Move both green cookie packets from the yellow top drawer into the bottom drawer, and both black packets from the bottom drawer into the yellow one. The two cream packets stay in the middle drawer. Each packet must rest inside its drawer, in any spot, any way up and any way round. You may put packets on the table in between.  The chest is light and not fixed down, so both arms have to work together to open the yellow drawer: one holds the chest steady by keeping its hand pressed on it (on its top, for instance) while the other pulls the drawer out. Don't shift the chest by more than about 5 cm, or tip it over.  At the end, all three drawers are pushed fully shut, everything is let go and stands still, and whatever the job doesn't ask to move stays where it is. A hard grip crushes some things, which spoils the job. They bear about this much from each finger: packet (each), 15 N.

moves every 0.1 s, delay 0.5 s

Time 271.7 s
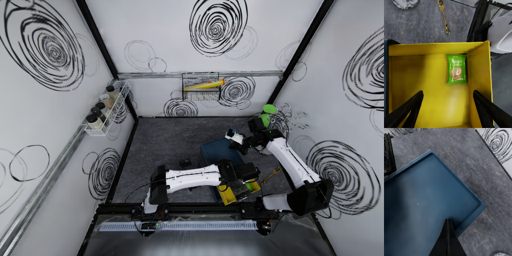C550 R557670354441578523536499593000 L563678305543589513532498405091

R502509495495500497500
R502509495495500497500
R502509495495500497500
R502509495495500497500
R502509495495500497500
R502509495495500497500
R502509495495500497500
R502509495495500497500
R502498495495500497505 L500500500500500500495
R502487495495500497500 L500500501500500500495
R502476495496500497500 L500500501500500500490
R502466495 L499499502500499500490
R501467498 L499499502500499500490
R500472502505500501500 L499499502500499500490
R499481502505500501500 L499499502500500500490
R499483504506500501500 L499499502500500500490
R498482507507500502500 L499499502500500500490
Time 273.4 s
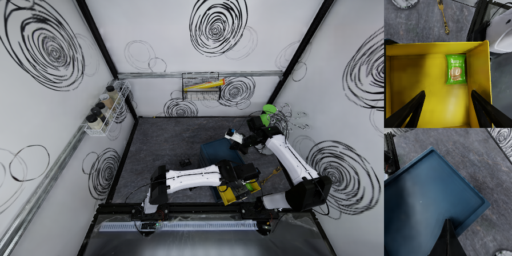C550 R558670353444581517536506593000 L563678305543589513532498405082

R498482508507500502500 L500499500500500500490
R498483507507499502500 L500499500500500500490
R498488505505500502500 L500499500500500500490
R499494503503500501500 L500499501500500500490
R499497502 L500499500500500500490
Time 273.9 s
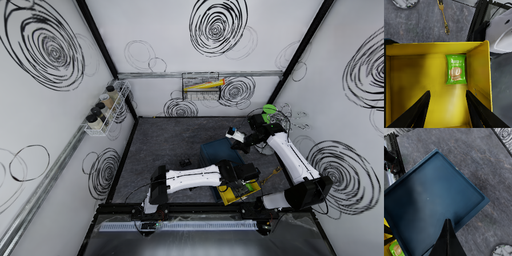C550 R558666351445582514536508593000 L563678305543589513532498405064

R499497501 L500499500500500500490
R499497501 L500499500500500500490
R499497500 L500499500500500500490
R500498500 L500500500500500500493
R500498499
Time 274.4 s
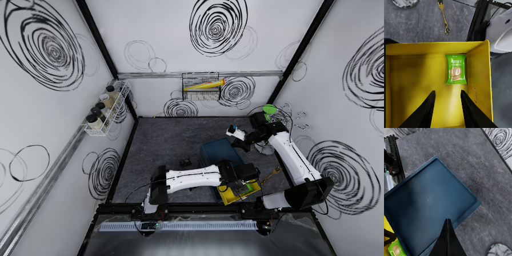C550 R558663352444581518536504593000 L563678305543589513532498405045

R500498499
hold
hold
L500500500500500500495
L500500500500500500495
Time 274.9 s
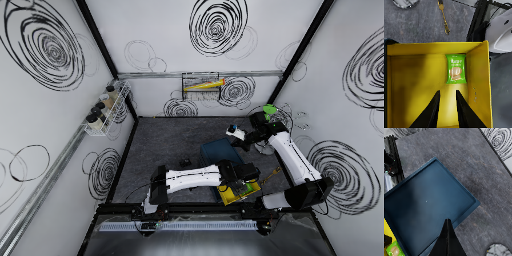C550 R558662353444581519536503593000 L563678305543589513532498405030

L500500500500500500490
L500500500500500500490
L500500500500500500490
L500500500500500500492
L500500500500500500495
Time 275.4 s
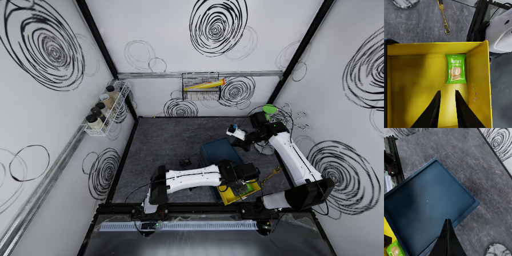C550 R558662353444580520536503593000 L563678305543589513532498405027

hold
hold
hold
hold
R514496500503504497514
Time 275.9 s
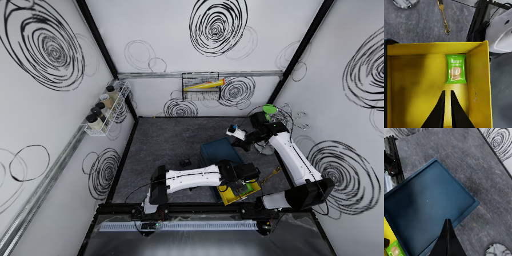C550 R558662353444580520536503593000 L563678305543589513532498405011

R529491501507509494511
R529491500507509494507
R538492499508512491511
R542496498507513488511
R537502499504512489507
R540504495503513487512 L503501500
R543507493502514486512 L506501499499500501500
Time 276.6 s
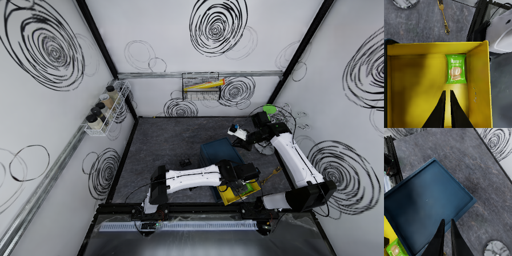C550 R561660353445580524540499592012 L563678305543589513532498405011

R538509494501512488506 L506502499
R541511490500514487512 L506502499498500501500
R543513488499514486512 L504502499497500502500
R538514490498512487507 L504501499
R540515487498513486505 L505501498497500501500
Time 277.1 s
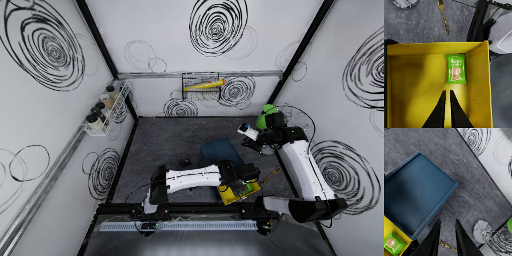C550 R573654352457580541553486584031 L563678305543589513532498405011

R542517484497514486505 L504503498497500502500
R537517485497513487500 L503502499497500502500
R538517482496514487500 L504502499497499502500
R539519481495514486500 L504503499497499502500
R536519483494513488500 L503502500497499502500
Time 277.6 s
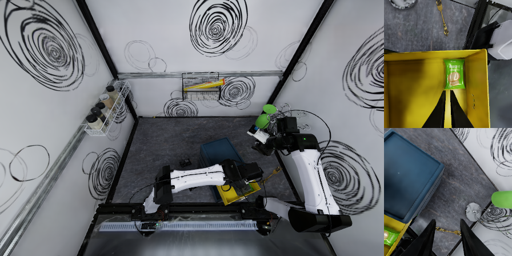C550 R587653348474582550564476573046 L566679305542590511532497405011

R533519482493512488500 L503503500497499502500
R529518484493510489500 L502503500497499502500
R528519483493510490500 L502502500
R525518484493509491500 L501502500
R521516487494507492500 L501502501
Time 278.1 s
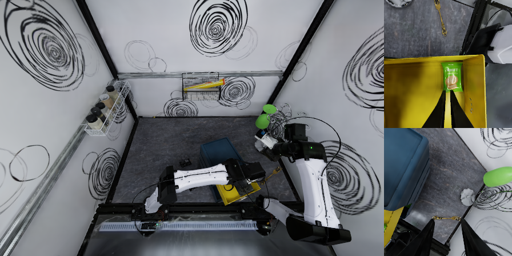C550 R599656342493584553573468561050 L568679304541591509532495405011

R515513492495504493500 L503502501498499502495
R511512495495502495500 L505503500497499502495
R509510497495501496500 L507504500496499502500
R508510497496501496500 L505505499496499503500
R508510497496501496500 L505505500496499503496
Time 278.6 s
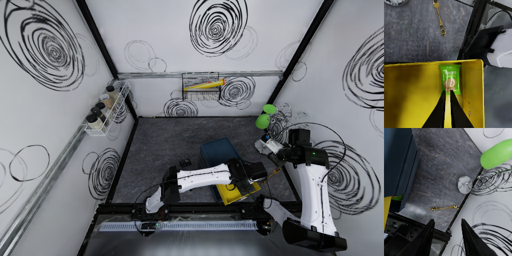C550 R607659336506586550577464553050 L570679304540591508532494405011

R508510497496501496500 L505505500496499503500
R507508498497501497500 L501504500496499503500
R505504500 L498504501497499503500
R503502501 L496503501498499503500
L496503502498499502505
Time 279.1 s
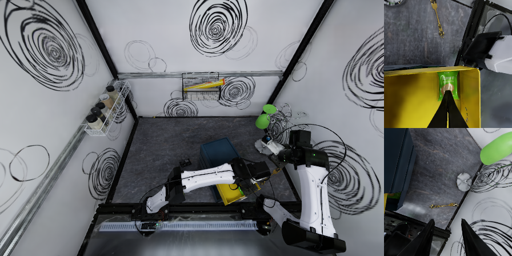C550 R608659335509587549577463552050 L573680304539592506532492405001

L498503502
L498503502
L498503502
L498503501
hold
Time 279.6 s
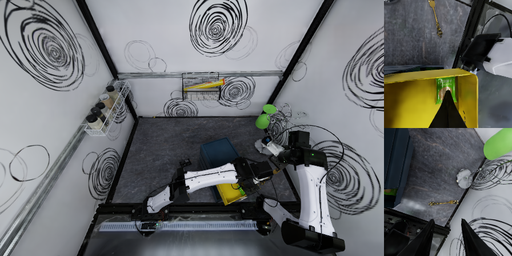C550 R610662333512588546576462553050 L575680303538593503531491406000

hold
hold
L500503501
L500505501
L500507501
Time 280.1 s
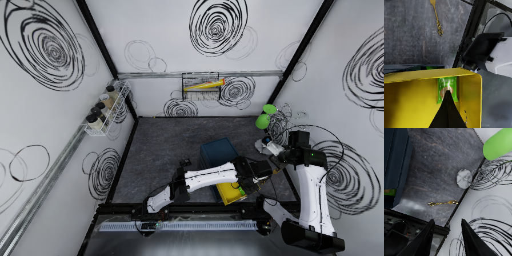C550 R610662334512588546576462552050 L574681304537593502532490406000

L501507501
L502504501
L503501502501500497500
L502500502501500497500
L500502502
L499504502
L499505502
L499505502
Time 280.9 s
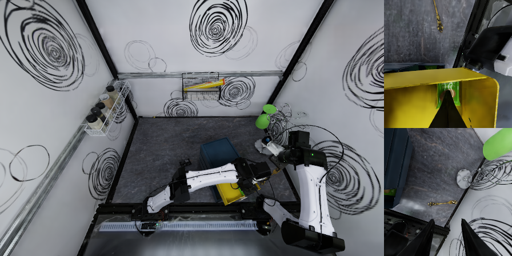C550 R610662334512588546576462552050 L573685304535594502533490406000

L498505502
L497505502
L497505502
L497505502
L497505502
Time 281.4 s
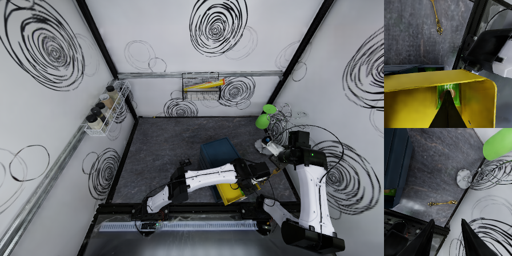C550 R610662334512588546576462552050 L574685304537593502532489406000

L497505502
L497505501
L497504501
L497504501
L497503501
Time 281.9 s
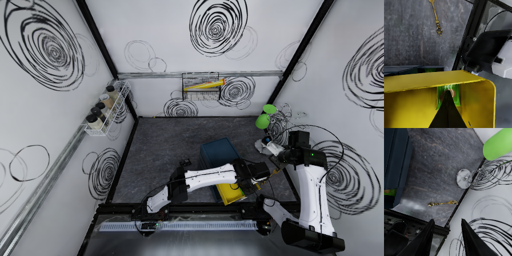C550 R610662334512588546576462552050 L575685304538592502532489406000

L497504501
L497503501
L497503501
L497503501
L497503501
L497503501
L498503501
L498502501
L499502501
L499502501
L499502501
L499502501
L499502501
L499502501
L499502501
L499502501
L499502500
L499503500
L499504501
L499504501
L499504501
L498504503
L497503505
L497503507
L496503509
L495503511
L494503512
L494503513
L493503515
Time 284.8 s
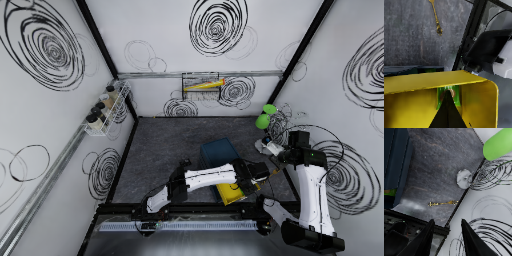C550 R610662334512588546576462552050 L575685304538592501532488406000

L493503516
L492503517502498501500
L493503515502498501500
L494503512503498502500
L495503510503499502500
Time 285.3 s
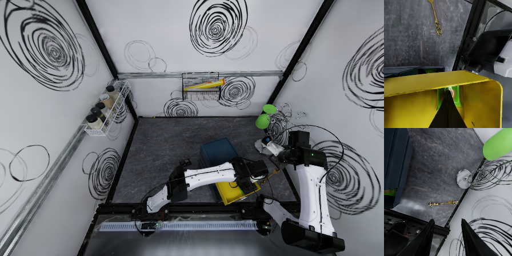C550 R610662334512588546576462552050 L574685305539592499531487406000

L496503509503499502500
L496503508503499502500
L496503508503498502500
L496503508502498502500
L496503508502498502500
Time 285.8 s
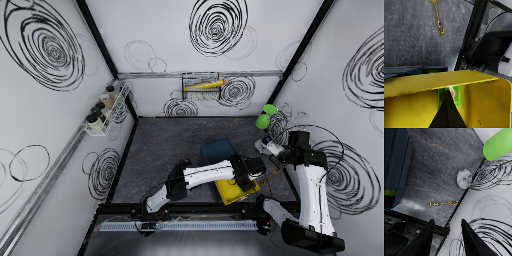C550 R610662334512588546576462552050 L573685307539592499531486406000

L496503507502498502500
L496503507502498502500
L496503507502498502500
L496503507502498502500
L496503507502498502500
L496503507502498502500
L496503507502498502500
L496503507502498502500
L496503506502498502500
L496503507502498502500
L496502506502498502500
L496501506502498502500
L496501506502499502500
L496500507502498502500
L496499506502498502500
L497499506502499502500
L498498505502499501500
L499496503
L500493502
L500490501
L500486498504499498514
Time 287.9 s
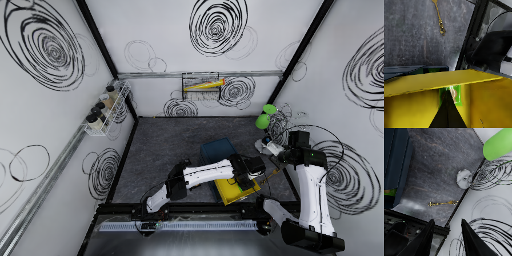C550 R610662334512588546576462552050 L573685308539592500531486406000

L499482495505499495509
L497479493507499492525
L494477491508499490519
L494476490508499489535
L499473490507500487524
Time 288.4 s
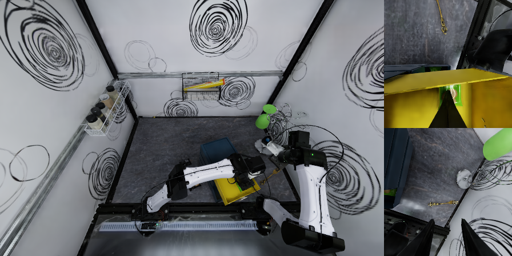C550 R610662334512588546576462552050 L572685309537593500532488406001

L503471490506500485513
L507470487504501485500
L509470487503502487500
L511471488501502488500
L512471488501502489500
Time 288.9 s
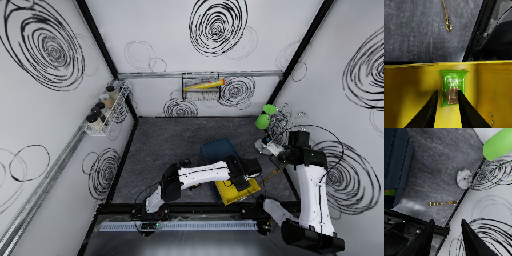C550 R610662334512588546576462552050 L567685310537592508534495406044

L512471488501502489500
L512471488501502489500
L512472489500502489500
L511474493500502489500
L510477497499501490500
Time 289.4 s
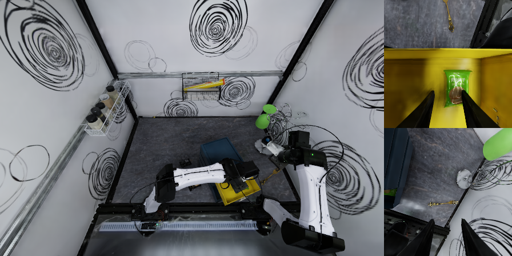C550 R610662334512588546576462552050 L565685309540591512535497406051

L508484500499500493500
L505493500499500496500
L503499500
L502500501
hold
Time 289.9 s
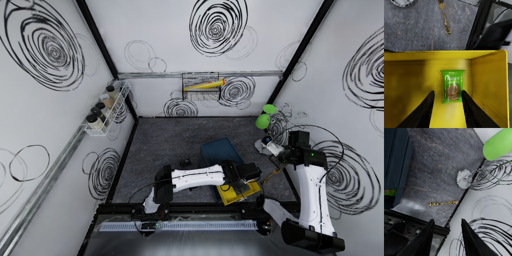C550 R610662334512588546576462552050 L566681307544589513533497406051

hold
hold
hold
L500502500500500503507
L499502499500500505507
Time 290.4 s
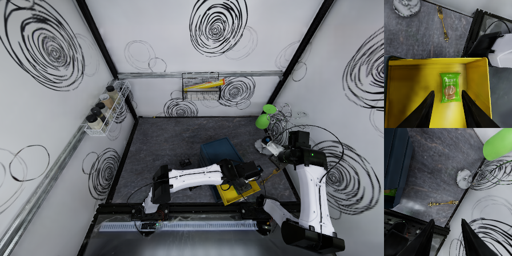C550 R610662334512588546576462552050 L568678306549586512532495406051

L498504499500500507500
L497510500499500510500
L494518499499500513500
L493521498499501514500
L491520498499501514500
L491518498499501513500
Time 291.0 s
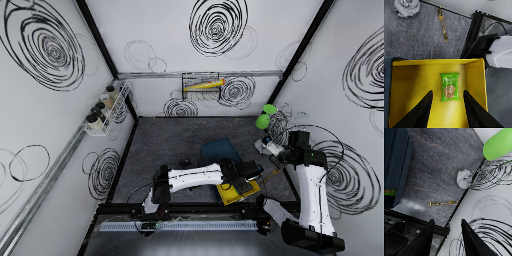C550 R610662334512588546576462552050 L568675306549586512532495406057

L492518497499501513500
L492519497499501513500
L492520497500501514500
L491521496500501514500
L490521496500502514500
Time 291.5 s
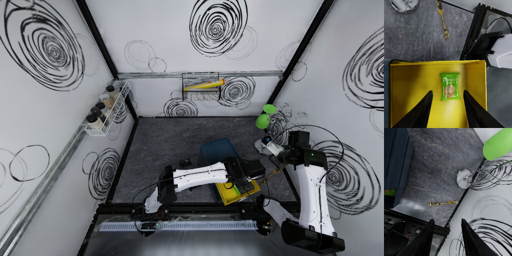C550 R610662334512588546576462552050 L568676306542590511533496406057

L490522497500502515500
L491519498500501512500
L491517499501501510500
L490515499501501509500
L492513499501501507500
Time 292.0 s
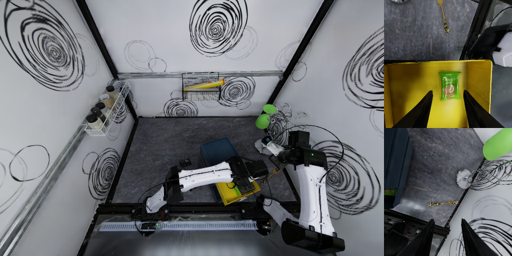C550 R610662334512588546576462552050 L568679306535593509533497406057

L493513499501501507500
L494512499501501506500
L495512499501501506500
L497509500501501504500
L499504500
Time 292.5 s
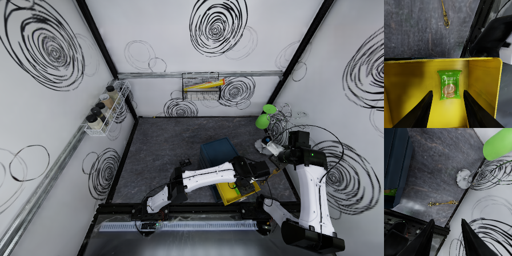C550 R610662334512588546576462552050 L567681305529595508533498406057

hold
L500497501
L501498500
hold
hold
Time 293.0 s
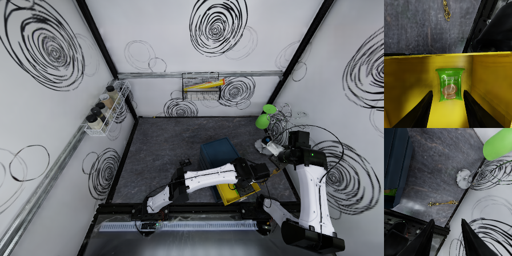C550 R610662334512588546576462552050 L566684305523597509532501405057

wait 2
L501501500
L501504500
L501506500
L500508500
L500507500
L500505500
L500503500500500498495
L500504500500500499495
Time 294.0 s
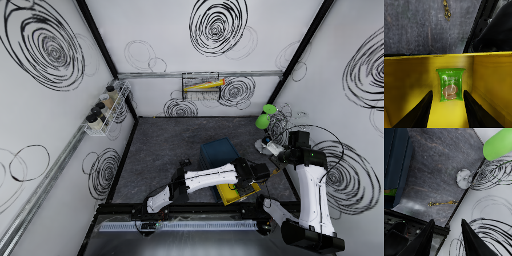C550 R610662334512588546576462552050 L566685305523597509532501405057

L500504500499500499495
L501503499499500499495
L500503499499500499495
L500503499498500499495
L499503498498500500495
